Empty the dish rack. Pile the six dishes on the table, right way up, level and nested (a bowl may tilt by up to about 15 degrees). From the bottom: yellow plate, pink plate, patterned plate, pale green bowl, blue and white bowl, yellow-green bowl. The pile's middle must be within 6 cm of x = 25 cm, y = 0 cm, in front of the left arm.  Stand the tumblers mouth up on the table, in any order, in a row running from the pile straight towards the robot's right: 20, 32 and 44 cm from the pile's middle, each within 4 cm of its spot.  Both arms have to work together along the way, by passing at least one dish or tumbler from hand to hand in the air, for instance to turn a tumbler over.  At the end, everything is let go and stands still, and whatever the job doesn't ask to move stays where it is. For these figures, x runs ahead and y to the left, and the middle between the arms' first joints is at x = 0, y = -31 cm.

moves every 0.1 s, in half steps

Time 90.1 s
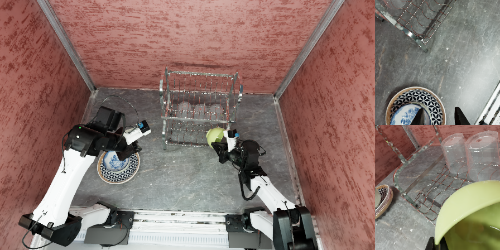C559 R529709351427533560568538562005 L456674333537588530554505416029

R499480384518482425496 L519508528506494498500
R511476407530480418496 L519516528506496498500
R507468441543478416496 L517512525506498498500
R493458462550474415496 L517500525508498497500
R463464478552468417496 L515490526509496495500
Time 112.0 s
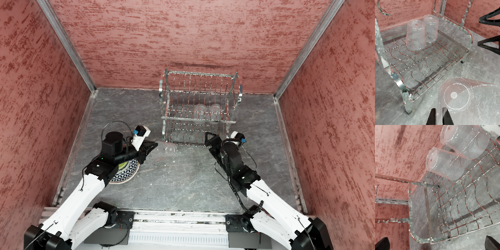C559 R529699356469537587556582485092 L466691344571546553567479429006

R496506541550512408495 L365564493437440556495
R494502538551512407495 L433582479437448556495
R491500535553512408500 L480594475436454555495
R489496531552510411500 L527598479446466547495
R488492530555508414500 L539588498456470542495
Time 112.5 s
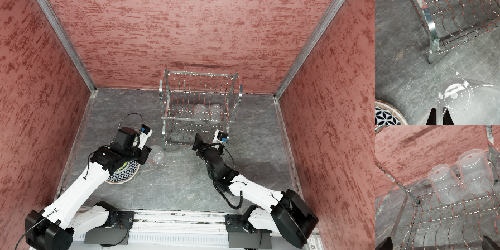C559 R524703362484524596592539505087 L462706341536583543587486453006

R484516538544504420500 L518584506475474530495
R479542544535500425500 L501586504486478518495
R491548576521504446500 L484580495493484508495
R504542603514508466500 L481582492494488505495
R509506599511508489500 L487564493495492504495
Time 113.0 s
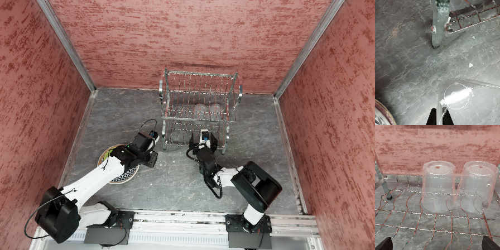C559 R523716375493517598600498507087 L463721340523590536592492461006

R498484575513502500500 L495546497
R491484547508498504500 L495530497497496500495
R488496540 L493528495
R493506531 L493526491496498501495
R498508520 L493524488494498502495
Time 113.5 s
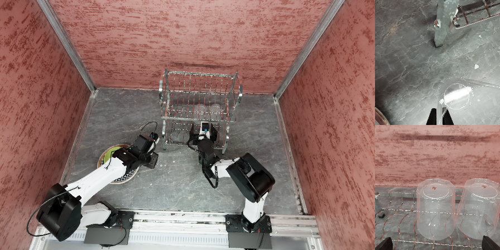C559 R524713384494512599600498506087 L463725341523590537592492462006

R496510511 L493520488494498502495
R493510508 L493518491494498502495
R495510507 L493518491494498502495
R496508508 L491516489494498502495
R497506505 L494514489494498502495
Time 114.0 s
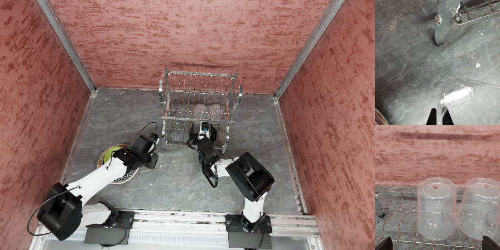C559 R523713385493513599600498507087 L463726340522590536592493462006

R498504504 L495510491
R500504503 L498506494
R501504502 L496506495
L496506495
L496506495
L498504494
L498506494
L498506494
L496504495
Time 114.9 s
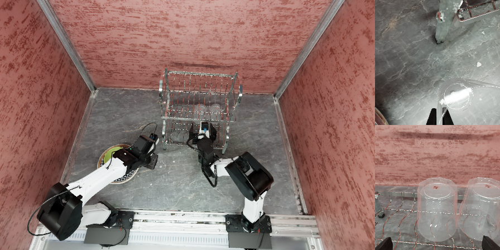C559 R523714385493513599600498507087 L463727340522591536593492463006

L496504495
L496504495
L496504495
L498504497
R497508528499508498500 L496504495498500501517
R490514556499516498500 L498504494498500501517
R488518573499516498500 L492490486495500504514
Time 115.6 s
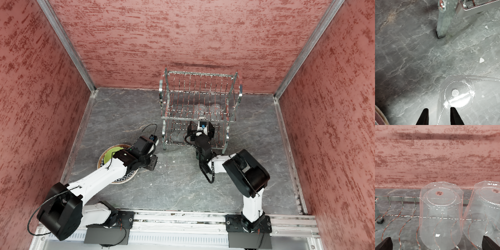C559 R520714391495512599600499505087 L462728339521592534593493463021

R493522569498516497500 L492468486495500504500
R506518556498512497500 L491440489495500504500
R512512551498510497500 L496412495
R515510539499508498500 L511378511511506491506
R512510531 L521362517517510486506
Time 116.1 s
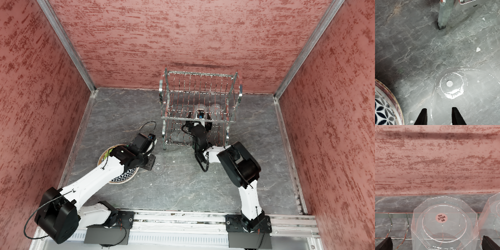C559 R521716403502512599600499498087 L460720336518594530593494463025

R506512523 L522356516533524477510
R502512519 L521358511545536470507
R501510517 L506384495557548463500
R500508516 L501406489565554460500
R500508516 L499430483571560457500
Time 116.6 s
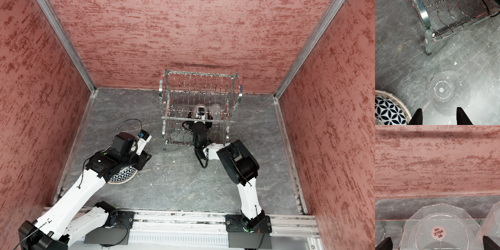C559 R522716407503512599600499497087 L458703334541579546583489445033

R501508514 L506428485575566457500
R500508510 L493432501574552462500
R499508506 L479440509573540466500
R498508501 L490446510556530477500
R497508500 L508446507545526486500
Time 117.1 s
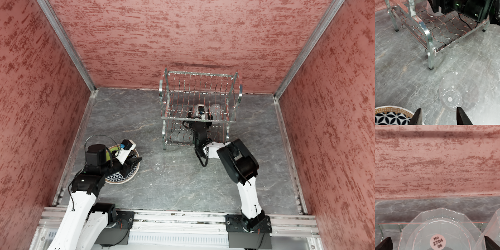C559 R522716408503513599600499497087 L450702334561555557572492431033

R498508501 L525440506537524492500
R498508501 L521450507528516493500
R498506501 L515458506522512496500
L511462507520510497500
L509466505519506498500
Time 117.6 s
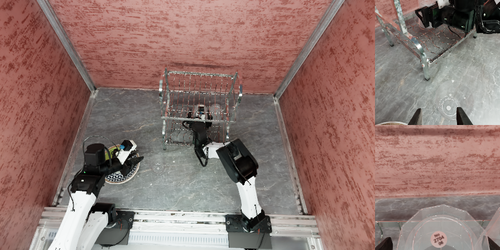C559 R522718409502513599600499498087 L453698334566549556566496425033

L505472506514504499500
L502480506509502498500
L501488504
L500490503
L498494501
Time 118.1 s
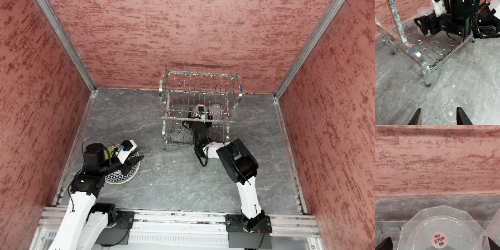C559 R522717409502513599600498498087 L454695334568545557564500423033

L498494501
L498494501
L498496501
hold
hold
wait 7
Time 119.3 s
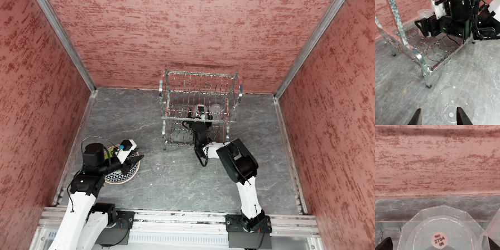C559 R522717409502513599600498498087 L454694334569545557564500423033

R504500499500500500487 L516488505505502491500
R506500498500500500487 L534472511514506482500
R506500498500500500460 L547466514517508476500
R505500496500500500460 L550474512517512474500
R505490496500502500460 L550484509515512473500
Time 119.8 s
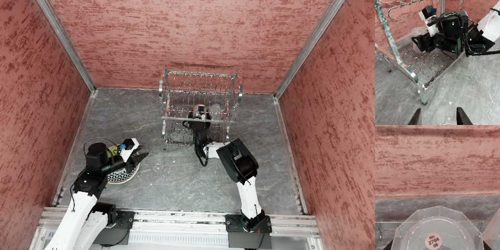C559 R522717409503513599600498498071 L459690335574535557561500420033

R505482496501504502460 L549486507513512475500
R501474472503504500460 L551482506515512473500
R495464448504506502490 L548476506516512472500
R495466415503504500490 L548476506516512472500
R489468395501500502490 L546474504518512471500
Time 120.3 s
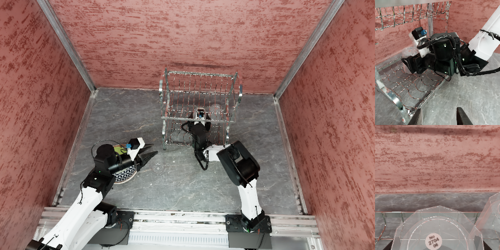C559 R522717404503514599600497497071 L469688336584521551553497415033

R488462393501492502490 L547472501518512471500
R489458402502488503490 L546472500519512472500
R500446419504484505490 L544472498519512472500
R505436428503482508490 L542468498521510471500
R507442431498480517490 L540472496519510470500
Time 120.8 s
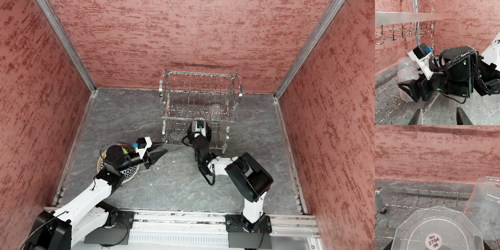C559 R520713385493518598600495508071 L481686337591504541541495409033

R505454428493480523490 L538472496519508470500
R506466404482480539490 L538486500513508475500
R509476381472480552490 L538498503507506479500
R514476365465482568490 L531498507506500485500
R515474364460486579490 L526486507506498488500
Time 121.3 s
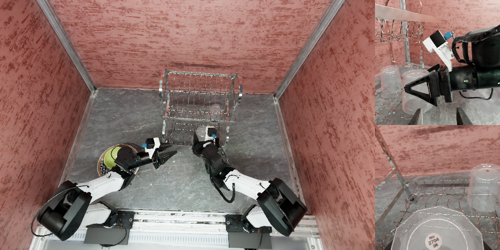C559 R521706368478524595597517518071 L490689338594496533533493406033

R511482387452496588490 L522470508509496488500
R508494410443502593490 L523468510510496490500
R505504435434508595490 L515476509507494492500
R502500450431512597490 L506486508505494493500
R498480461432516601490 L499490508503494495500
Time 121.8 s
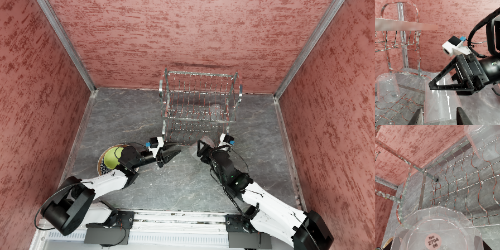C559 R522701350462536585569573500071 L495686338594493532532494405033

R499466466433518606490 L498490507503494495500
R497462464433518606490 L498490507503494495500
R496460462433518606490 L498488507503494495500
R504458469443516596490 L497492505502496496500
R512454476452518585490 L498494504
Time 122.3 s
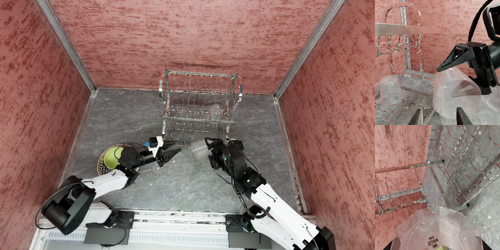C559 R524696346451541577515591461071 L494685339594491534533495406033

R506460482470512562490
R496466485485504539490
R491472489494500522490
R492474493501498514490
R496472495504500512490
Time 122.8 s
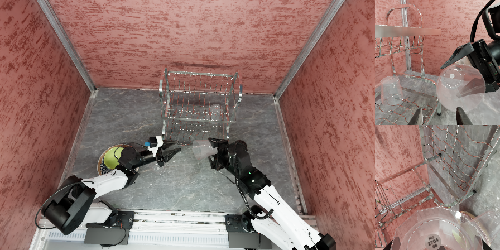C559 R524695344448542574497586449071 L494684339593490534534495406033

R496470498506500511490
R497472500506500508490
R498478501507500505490
R498486501
R500492503
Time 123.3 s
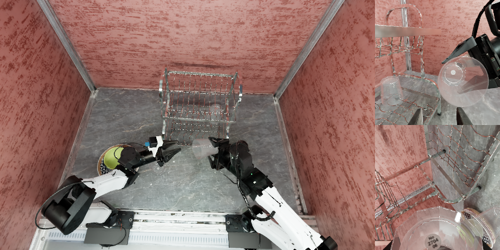C559 R524692344446539575494587450071 L494684339593490534534495406033

R500496503
R500496503
hold
hold
hold
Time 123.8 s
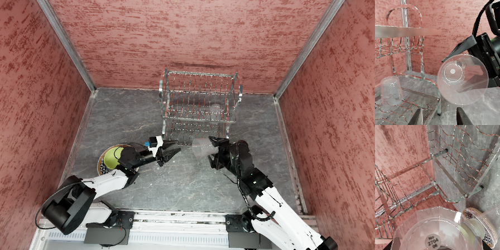C559 R524691344446537575493587452071 L494684339593490534534495406033

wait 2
L537500514500504503500
L573498529500508503500
L589496529500508503500
L580498524498504501500
L554498514
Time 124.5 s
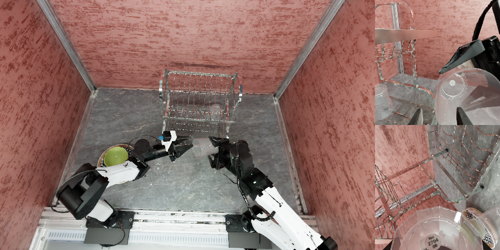C559 R524691344446537575493587452071 L508683343596490528527494404033

L541496514
L527500512501496502500
L520502510
L511504507502498503488
L507506505502498503488
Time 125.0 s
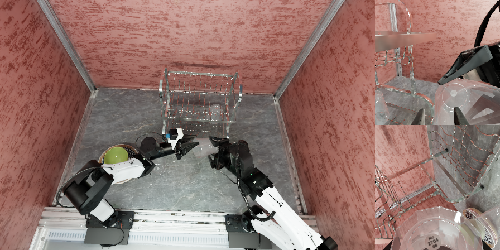C559 R524691344446537575493587452071 L513682344596490528527494404025

L502506503501498502494
L502506503
L501506502
L501504502
L501502502501498502478
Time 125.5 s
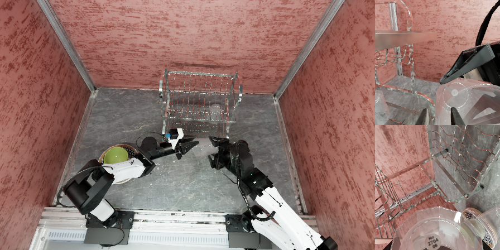C559 R524691344446537575493587452071 L513682345595490528528494404014

L501502502501498502478
L500502500501498502493
L502502499500500500495
L502502499500500500495
L502502499500500500495
R499502498500500500523
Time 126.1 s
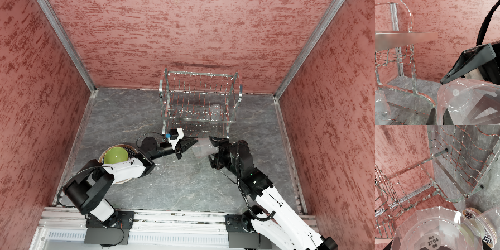C559 R524691344446537575493587452071 L513682345595490529528495404005

R500502500500500500523
R500502500500500500521
R502506499 L496494501
R500508497 L494490502
R500508497 L494490502
R514514499499492496500 L479492493500500500495
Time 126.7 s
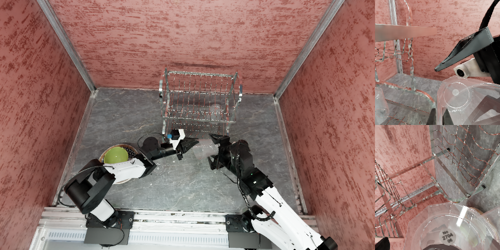C559 R524690345445536576493588453092 L514684345596492529528494404005

R530520502501486494500 L465496487497502502495
R566534517504494479500 L446526489482492516495
R594548526509502465500 L432558495468484530495
R572540515517496444500 L422570482453474544495
R546532500523490426500 L417576471445464556495
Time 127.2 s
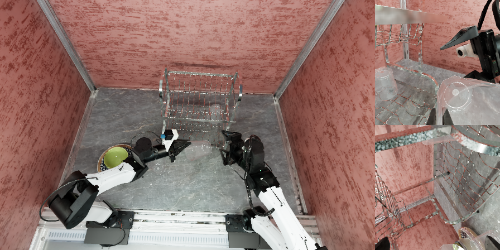C559 R539694350454539580506591459092 L504686343593507537538486408005

R521522491529482414500 L409574462441458561495
R525514493531486407500 L405578460439454565495
R534512499535490405500 L409582465435452566495
R538510500535494402500 L411570471436450565495
R540508502536494400495 L428568475437448562495
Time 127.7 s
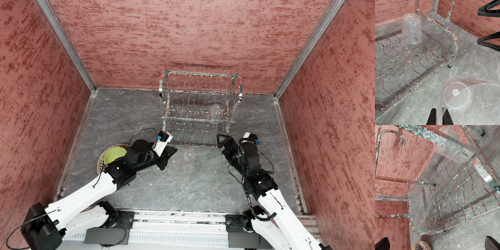C559 R541694349465542584556581483092 L490692337571549551567479429005

R540510502536496400495 L443574476437448559495
R540512502536496400495 L475588484437452559495
R538506503540496402500 L494602492438452561495
R536500504542496404500 L517600509449460552495
R534494504543496406500 L533588520461466541495
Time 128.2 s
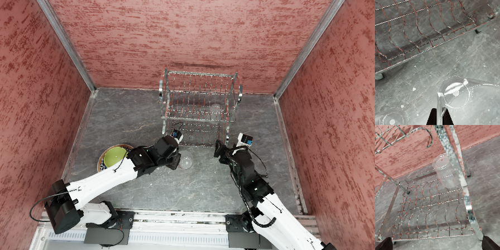C559 R546696349481537591592539504087 L493706336537584541587485452005

R531506501536496413500 L513586526475472527495
R529518498529496424500 L493588523485480517495
R523516497519500447500 L476582508489486511495
R516504500513502467500 L474580500492490509495
R508494501509504485500 L478568497493492508495
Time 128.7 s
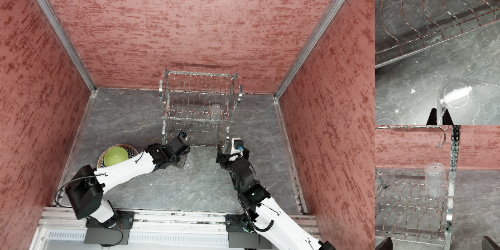C559 R549698349488529595599502512087 L495720339526590536591490460005

R508496501505504493500 L479556496495494507495
R507502499 L483540498495494504495
R506506498 L482536496494494505495
R506508498 L481532495495494507495
R503508498 L479530493493494508495
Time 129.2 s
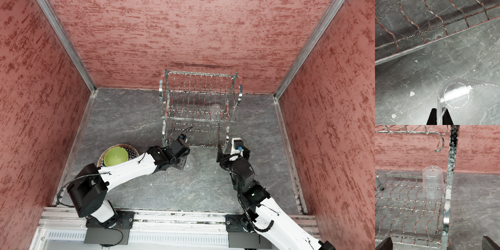C559 R550697349490528596599499510087 L495724339526590536591490460005

R502504499 L478526492493494508495
L479524493493494508495
L479524493493494508495
L478524492493494508495
L479522493493496508495
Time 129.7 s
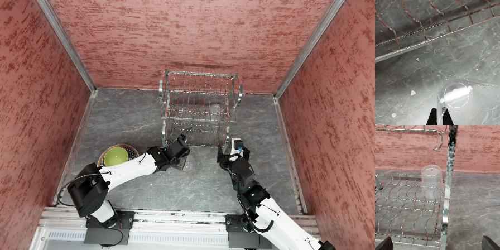C559 R550697349491528596600499510087 L494726339524590536592490462005

L482516494495496507495
L489510496
L491506495
L491506495
L492506496
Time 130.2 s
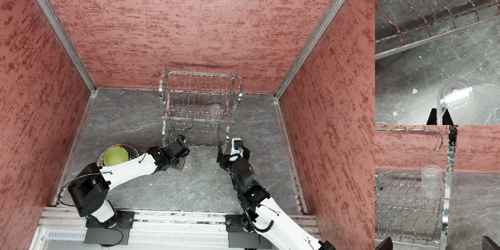C559 R550697349491528596600499510087 L494726339523591535593490463005

L492506496
L492506496
L492506496
L493506495
L493506495
L493506495
L493506495
L493506495
L493506495
R469492532519518508500 L493506495497502502517
R441484564536534517500 L495506497498502501517
R401518588535536513500 L490490490497502505514
R393538594532534508500 L498464494498502501500
R415516602534526511500 L502436496
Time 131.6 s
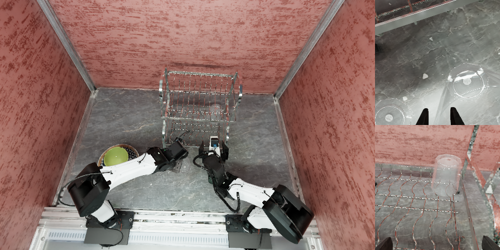C559 R532713361501525597600491502087 L488729335514595529593497464021

R435490612536522517500 L511408501504502492500
R486488612528520516500 L532370515514506482506
R529498609519518508500 L548342526522510473506
R541496582511512504500 L547330524539522462510
R524496560508504501500 L536332517550532453507
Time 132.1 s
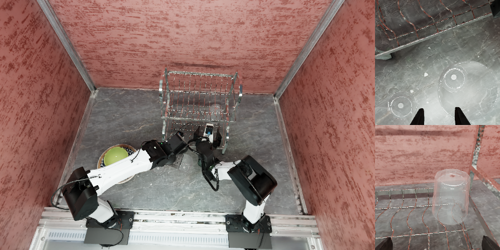C559 R533714381513514598599498488087 L489712336520592534591496459031

R503494543 L511362501560544450500
R495498539503496498500 L498392494568552447500
R498502530 L493412491571558447500
R502504522 L503406495576564441500
R500506510 L499406506575554444500
